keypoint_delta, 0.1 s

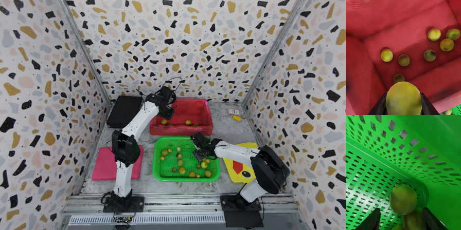R 192 842 395, 1 93 37, 84 -21 50, 55. L -22 681 564, 18 90 40, 91 0 -42, 42. Camera 891, 1 77 64, 100 -2 0

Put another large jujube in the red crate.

R499517512492501496500501501 L505530516499498506504504492
